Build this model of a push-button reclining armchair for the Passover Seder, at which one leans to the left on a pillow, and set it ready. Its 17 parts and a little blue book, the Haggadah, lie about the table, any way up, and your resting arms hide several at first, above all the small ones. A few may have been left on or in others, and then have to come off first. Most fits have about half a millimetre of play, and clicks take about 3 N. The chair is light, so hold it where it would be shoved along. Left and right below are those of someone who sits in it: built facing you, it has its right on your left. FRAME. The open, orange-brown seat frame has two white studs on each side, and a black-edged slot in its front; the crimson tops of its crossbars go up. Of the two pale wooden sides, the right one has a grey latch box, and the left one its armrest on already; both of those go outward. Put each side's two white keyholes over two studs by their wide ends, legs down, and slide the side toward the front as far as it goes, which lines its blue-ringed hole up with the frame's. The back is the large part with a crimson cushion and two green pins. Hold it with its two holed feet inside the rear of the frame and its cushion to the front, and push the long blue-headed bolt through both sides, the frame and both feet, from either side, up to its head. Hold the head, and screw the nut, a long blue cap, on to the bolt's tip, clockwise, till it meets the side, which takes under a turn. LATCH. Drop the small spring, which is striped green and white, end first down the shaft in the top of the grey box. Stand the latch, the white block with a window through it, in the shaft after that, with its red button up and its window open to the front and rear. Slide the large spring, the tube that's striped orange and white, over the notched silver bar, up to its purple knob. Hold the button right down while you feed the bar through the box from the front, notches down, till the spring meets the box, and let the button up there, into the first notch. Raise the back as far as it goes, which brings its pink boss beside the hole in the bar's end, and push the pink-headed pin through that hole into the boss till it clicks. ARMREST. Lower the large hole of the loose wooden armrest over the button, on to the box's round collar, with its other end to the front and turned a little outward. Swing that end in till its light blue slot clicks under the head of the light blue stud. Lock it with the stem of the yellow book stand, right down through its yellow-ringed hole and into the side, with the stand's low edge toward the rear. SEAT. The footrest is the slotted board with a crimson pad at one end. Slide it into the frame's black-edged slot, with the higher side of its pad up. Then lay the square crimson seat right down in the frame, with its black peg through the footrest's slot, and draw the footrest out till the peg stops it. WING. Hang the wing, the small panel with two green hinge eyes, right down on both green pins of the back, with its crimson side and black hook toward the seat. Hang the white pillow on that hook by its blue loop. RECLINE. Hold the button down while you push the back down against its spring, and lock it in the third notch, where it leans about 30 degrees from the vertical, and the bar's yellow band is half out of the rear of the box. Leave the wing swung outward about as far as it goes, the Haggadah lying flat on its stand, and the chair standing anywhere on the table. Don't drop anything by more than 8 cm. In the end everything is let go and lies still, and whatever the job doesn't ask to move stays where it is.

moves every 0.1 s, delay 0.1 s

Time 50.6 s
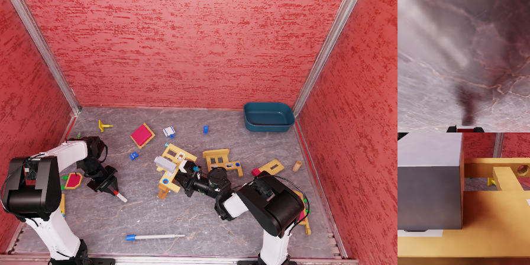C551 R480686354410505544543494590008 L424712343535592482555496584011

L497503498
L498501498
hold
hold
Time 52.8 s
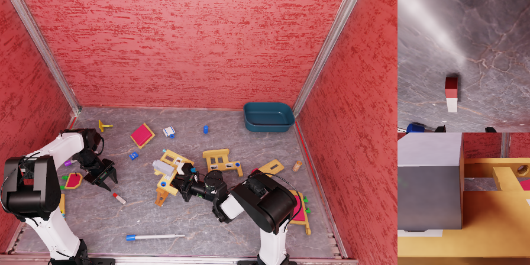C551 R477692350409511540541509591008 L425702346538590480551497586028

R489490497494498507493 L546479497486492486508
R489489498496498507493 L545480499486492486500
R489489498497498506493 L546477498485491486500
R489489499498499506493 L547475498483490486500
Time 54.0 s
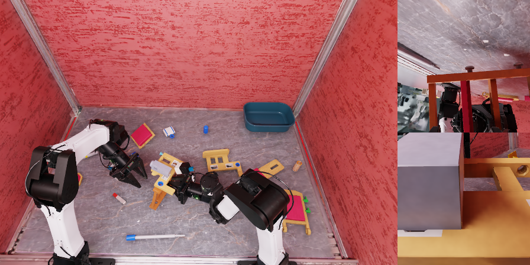C551 R473693349408510537538523589008 L455690344564568463536515592036

R498496500 L515493498493498496500
L513495498495498496500
L513497497496499497500
L514499495497499497500
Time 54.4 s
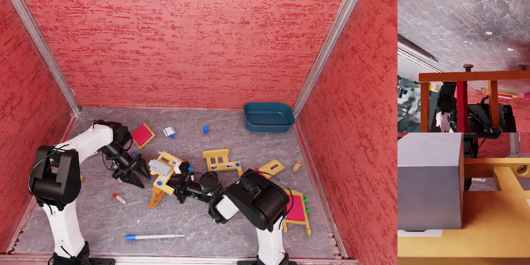C551 R472692348407508537538522590008 L458690344566565462535519592036

L514501494498500497500
L512500495498500497500
L509497497499499497500
L508495498499499497500
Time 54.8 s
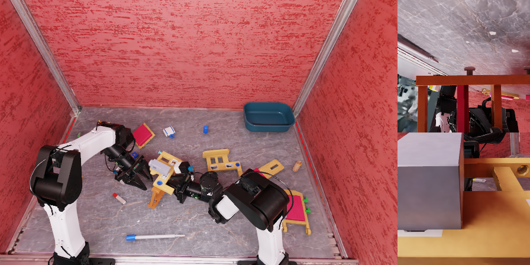C551 R472692349407508537538522590008 L459692343566565461535520592036

L507495497498500497500
L507494498
L507494497
L506495498
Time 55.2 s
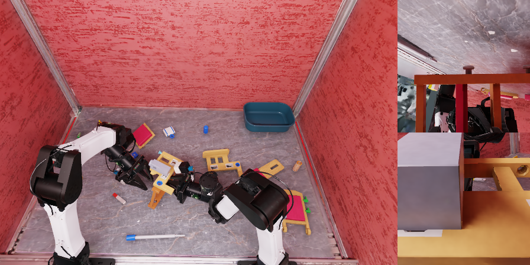C551 R472692349407508537538523590008 L460692343566564461534520592036

L504496498
L501497499
L500498500
R500498499
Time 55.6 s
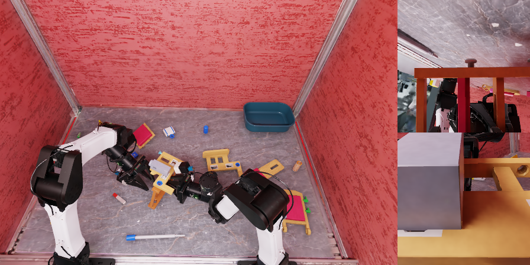C551 R472692349407509537538523590008 L461691342567562460535521591036

R500498499
R500498500
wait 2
L505507497500500501494
L510512494500500501494
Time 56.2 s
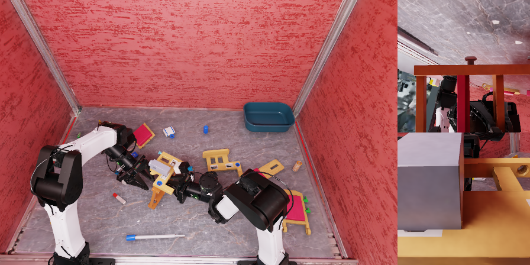C551 R472692348407509537538523590008 L461690342567562460535521591035

L510513494
L510513494
L509511497
L509510497
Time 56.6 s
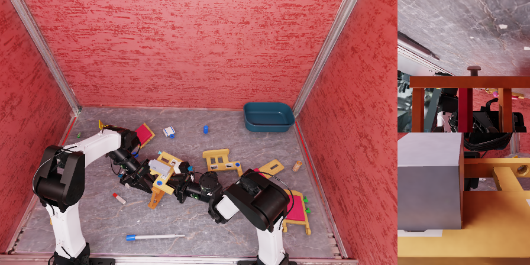C551 R472692348407508537538523590008 L464693340566562458536522591031

L509508497
L507506499
L506505499
L506505498
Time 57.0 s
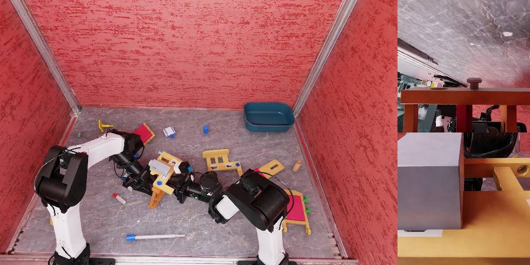C551 R472692348407508537538523590008 L466696338566562458536523590031

L507505497
L505502498
L503500500
L501498501
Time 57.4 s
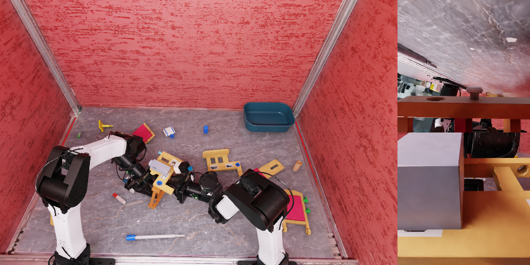C551 R472692348407508537538523590008 L468698337566562458536523590031

L501498500
L501498499
L501498499
L501497500
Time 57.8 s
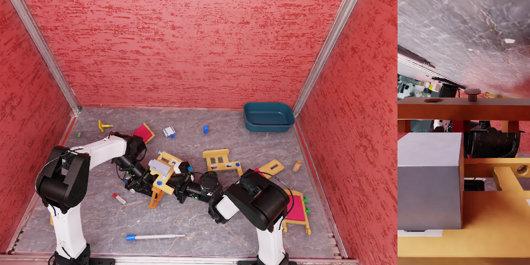C551 R472692348407508537538523590008 L468699337566563459535523591030

L501496501
L501497501
hold
hold
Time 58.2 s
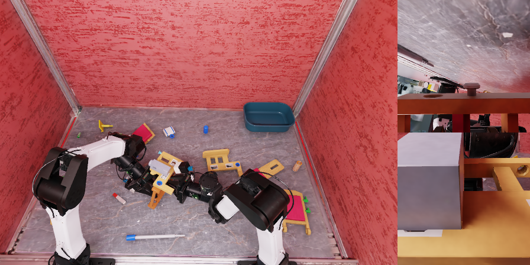C551 R472692348407508537538523590008 L468698338567563460535521591030

L500501499499501500475
L499501499499501500475
L499501499500501500490
L500501500500501500495
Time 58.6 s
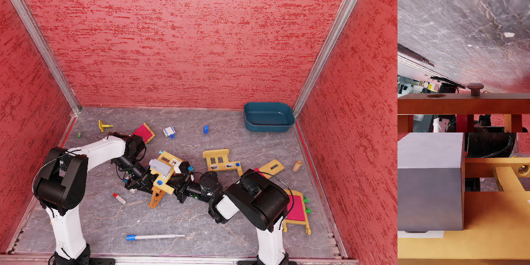C551 R472692349408508538539522590008 L468698337567563460535521591012

L500501500500501500495
L500501500500500500495
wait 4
R500500499500499500518
R500500499500499500518
R500500499500499500515
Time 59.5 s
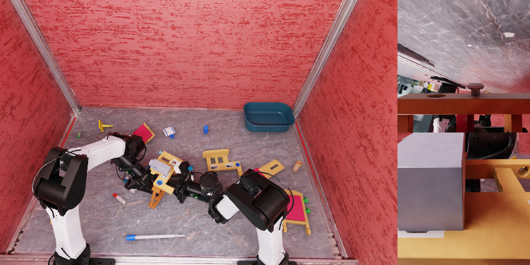C551 R472692349408508538538522590010 L468698337567563460535521591012

R501506499
R501511498497500497500
R501512499497500497500
R502511499497500497500
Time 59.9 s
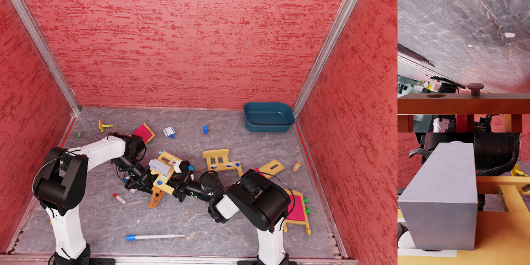C551 R472689349407505537537521591024 L468698337567563460535521591012

R502511500497501497500
R501511499497500497500
R501509499498500498500
R502508500
R501507499
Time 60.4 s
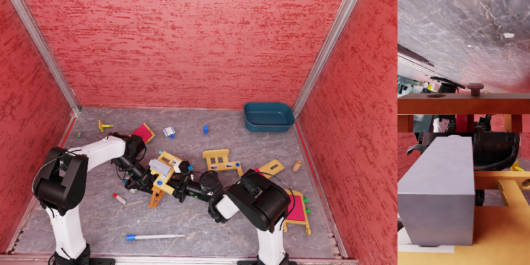C551 R472690349407506537537521590024 L468698337567563460535521591012

R501507499
R501505499
R501502500
hold
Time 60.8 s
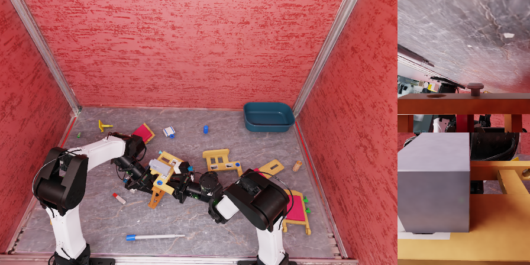C551 R472692348407508537537522590024 L468698337567563460535521591012

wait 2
R508498498
R516498497
R526492494
R532482492
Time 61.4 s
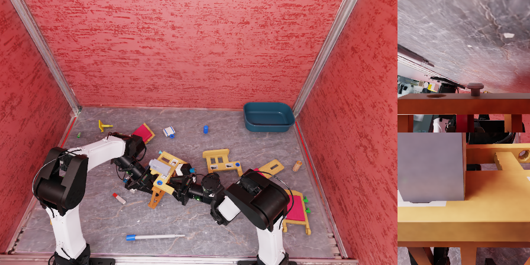C551 R475695347408511536538524589024 L468698337567563460535521591012

R527461492504500504500
R521448494505499504500
R514450496504499503500
R515459499499500500500
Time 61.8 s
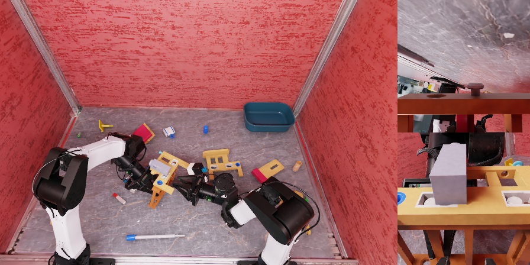C551 R484684345408506538538522590024 L468698337567563460535521591012

R516470502493501496500
R514478504491501495500
R510481515486504495500
R506489525480506495500
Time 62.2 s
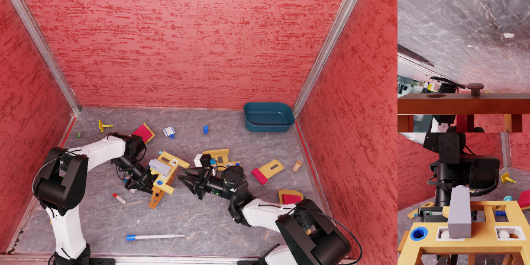C551 R489673345408506539539523589024 L468698337567563460535521591012

R505497533474509495500 L500501500501503501490
R505499535472510495500 L500501501503505503490
R504504536471511495500 L500501502505508505490
R503510537471512495500 L501497504508510505490
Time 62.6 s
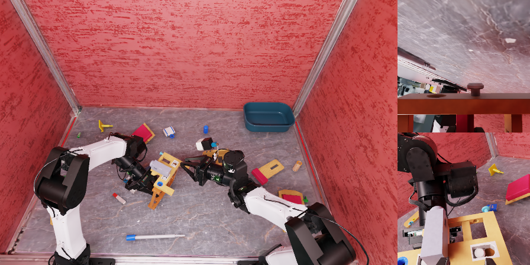C551 R491669354411516543546537581024 L468699337566564459536521591012

R503514538471513495500 L501495505510514507490
R504514538472514496500 L501496505511516508490
R505512539473515496500 L500496505512518510490
R505510539474516497500 L499497504512520511490
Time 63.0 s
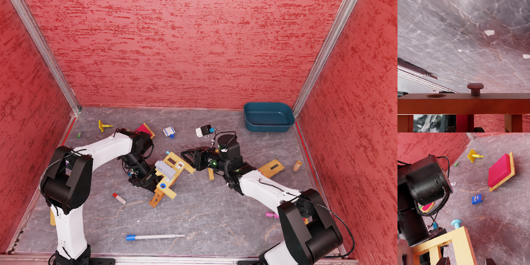C551 R491673367418533546556557560024 L470698338555572458548514587012

R506509539475516497500 L497496505513521512490
R507510538475517496500 L496496506513522512490
R508511537475517496507 L495497506513522512490
R509511535475518496507 L495497507513522512490
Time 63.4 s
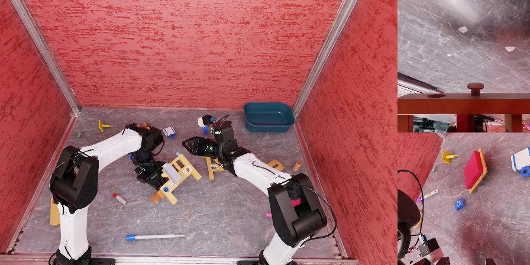C551 R492676378424544548563567539024 L472698340542581458562508578012

R511512532475518496500 L495497508514522512490
R514513529475519496500 L495496510514522512490
R517513525475519496500 L494497512514523512490
R520513522475519496500 L494497514514523512490
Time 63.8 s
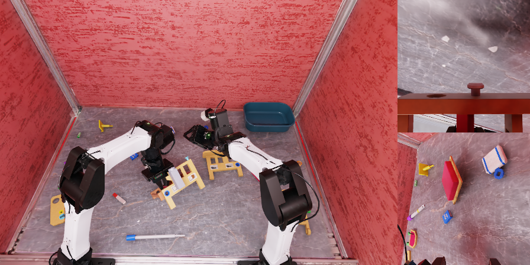C551 R494680390434558548569572509031 L474697342523590464579504562012

R523513517476519496500 L494498515514523511490
R526513513476519495500 L494498516515523511490
R529513508476520495500 L494498517515524509490
R530512505476520495500 L495498519515525509490
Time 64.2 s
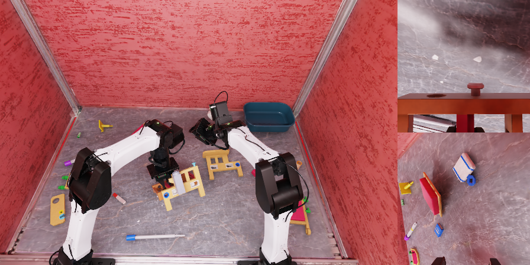C551 R499684397443569544569569481031 L475698345508596473590504543012

R532512501476520496500 L495498521515525507490
R533512499476520496500 L496498523515526506490
R535511497477521495500 L497498524515526504490
R535511496477521495500 L499497526516527503490
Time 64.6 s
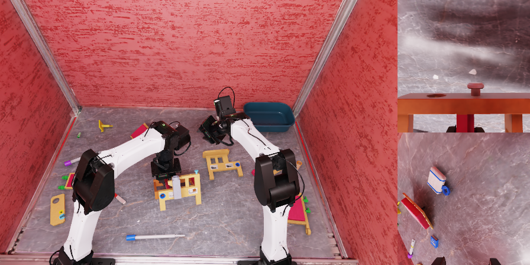C551 R506687398450578539565563458031 L475698347500598482597505523012

R535510494477521495500 L500496527516527502490
R535509493477521495500 L500496527516528501490
R535510492477521495500 L498495527515528501490
R535509490477521494500 L496493527515528500490
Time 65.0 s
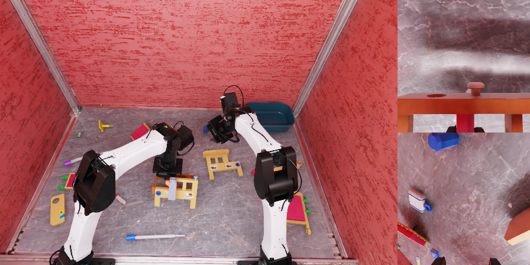C551 R516690399459586530554549432031 L475700353496600494600504495012

R535509488477521494500 L497488528515528498490
R536508487477521494500 L498485528516528497490
R536508485477521494500 L500479529517528495490
R536508485476521493500 L500477531518527494490
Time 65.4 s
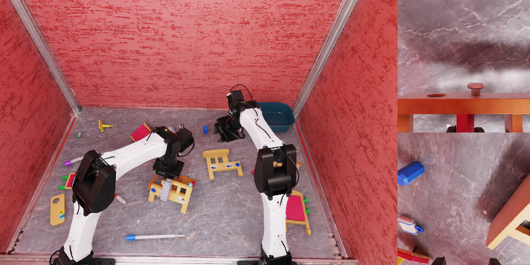C551 R525692398466592520540534415031 L475703356496600501595504468012

R533507484478520493500 L500476533518527493490
R530506483479518493500 L501476534518527493490
R525509481481515494500 L502476534518527492490
R520510482484513495500 L505474533517527491490
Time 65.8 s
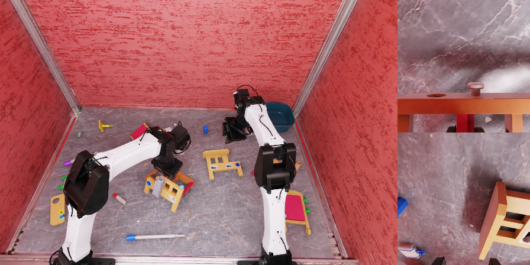C551 R533694397471595510524518404031 L475702361503600509583502445012

R511514484488508495500 L506472533517527490490
R503516486491504496500 L508470533518527488490
R501514487493502496500 L508470531518526487490
R503511489494502497500 L509468530518526486490
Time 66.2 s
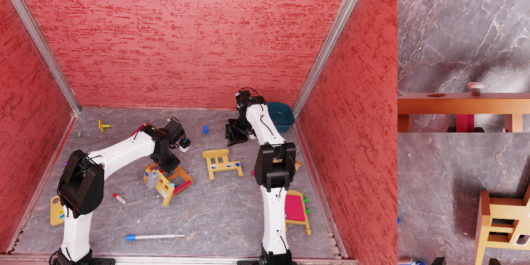C551 R536697395473596505516510402031 L476701367514598514567501426012

R503506491495501497500 L510467529517526485490
R502503492496501497500 L510465528517526484490
R502503492496500497500 L508465524517526483490
R502503492496500497500 L507464520517526482490
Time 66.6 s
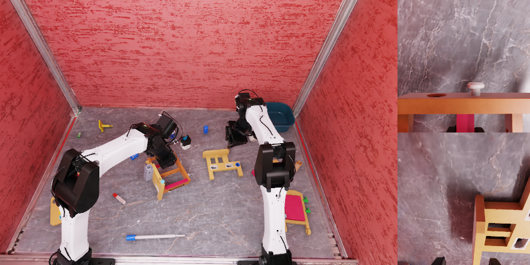C551 R536699395473596504515509402031 L477699372529595514547499412012

R502502493496500497500 L506464515517526481490
R502502494497500498500 L506462513517526480490
R501500495 L505462509517525480490
R501498498 L504462506518525479490
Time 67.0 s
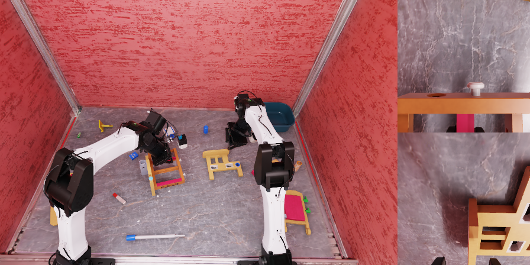C551 R536700394475597501515505401031 L477697373546588509525497403012

R500497499 L502461501518524478490
R500497500 L500461498518523478490
R500497500 L502463502517517482490
R500497501 L503463502517515484490
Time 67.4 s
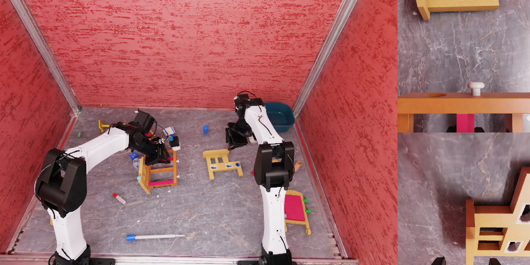C551 R536700393475597501515505401031 L475695371560580503507499400012

R499497501 L503465502516513485490
R499497501 L501466501515512485490
R500497501 L499467502514510486490
R500497501 L499467502514509486490
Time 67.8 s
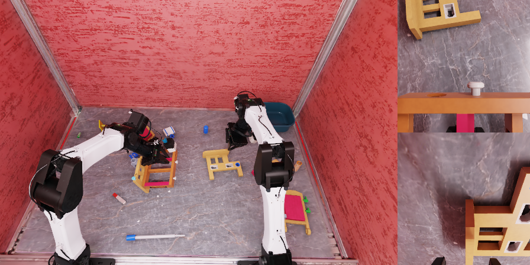C551 R536700393475597501515504401031 L474692369569572499493504400012

R500497501 L500468502514508488490
R500497501 L500469502514507488490
R499497501 L499470503513506489490
R500497501 L499472505512504490490
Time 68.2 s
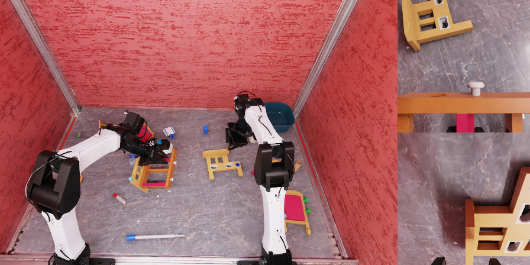C551 R536700393475597501515504401031 L474690367574567496487509401012

R500498501 L500473506511502492490
R500498501 L501474507510501494490
R500498501 L501474507510501494490
R499498500 L501475507509501494490
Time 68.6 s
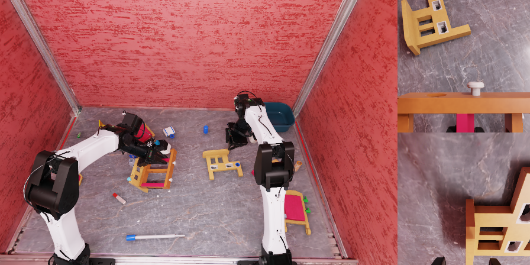C551 R536700393475597501515505401031 L473689367576565496485511402012

L501475507509500494490
L501478507508500495490
L500485506506500497490
L500495503
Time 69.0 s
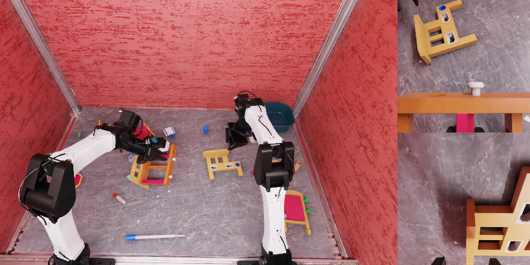C551 R536700393475597501515505401031 L474683368579561500485518403012

L500501502
L500501502
L500502501
L500502501
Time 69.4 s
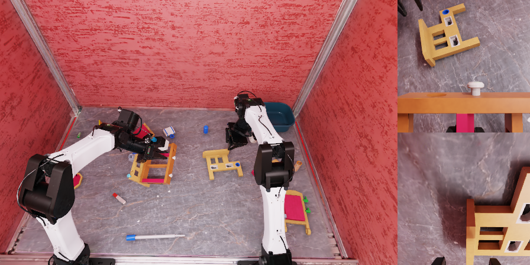C551 R536700393475597501515505401031 L474682369580560500485520403012

hold
hold
hold
hold
R501502499
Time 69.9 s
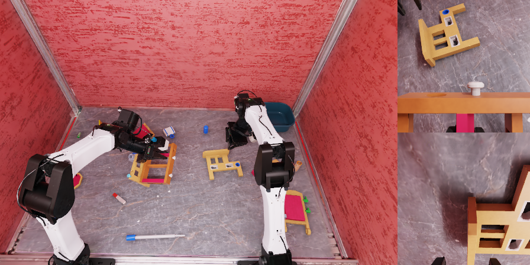C551 R536699393475597502515506401031 L474682369580560500485520403012

hold
hold
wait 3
R498509499
R496516499499501500500
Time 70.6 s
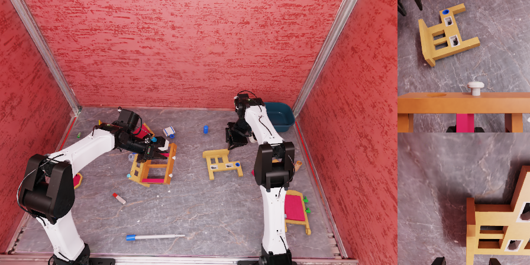C551 R536700393475597501515505401031 L474682369580560500485520403012

R496516499
R494514502
R495513503
R495513503
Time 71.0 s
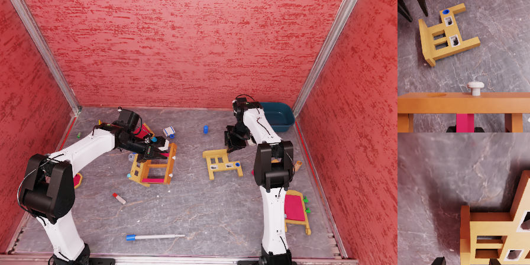C551 R535704392475597500515504401031 L474683369580560500485520403012

R496512503
R496510503
R496511502
R497511502
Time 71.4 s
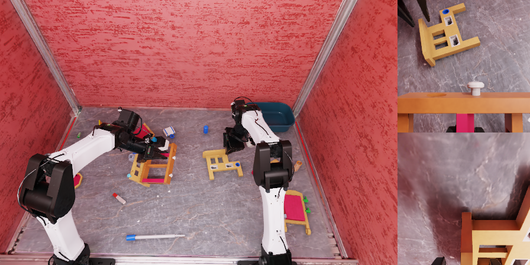C551 R534707392475597501515505401031 L474683369580560500485520403012

R497512502
R497509502
R498508501
R498507500
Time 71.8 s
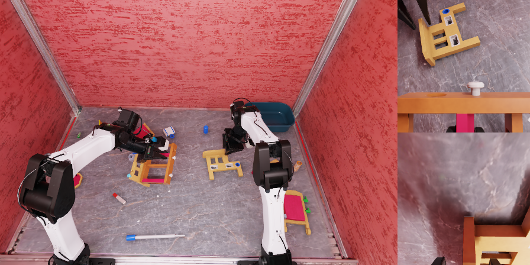C551 R534709393475597502515506401031 L474683369580561500486520403012

R499507500
R499507499
R499506499
R499506499
R499506499
R500506499
R500506499
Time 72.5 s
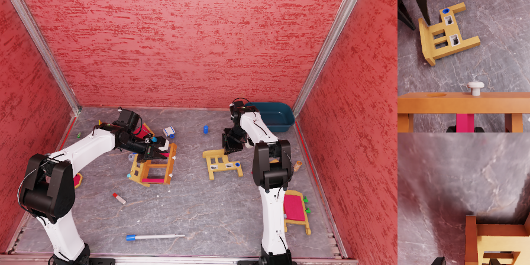C551 R533709393475597502515506401031 L474683369580561500486520403012

R501506499
R501505499
R501505499
R500505499
R500503499
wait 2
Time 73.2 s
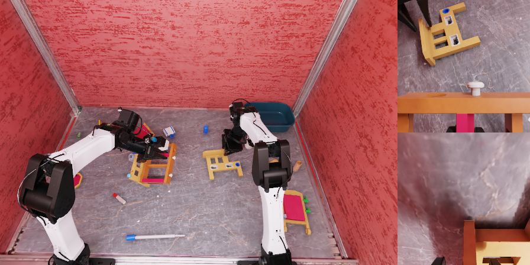C551 R533710393475597501515505401031 L474683369580561500486520403012

hold
R500500500500500500469
R500500500500500500469
R500500500500500500487
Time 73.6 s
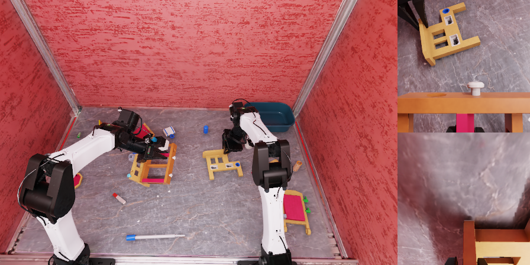C551 R533710393475597501515505401010 L474683369580561500486520403012

R500500501500500500492
R500500501500500500492
R500500500500500500492
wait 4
R501492500 L507502500
R501483501 L515503500500500501490
R498471498502498502492 L522505500
R495461497504495504492 L528506501
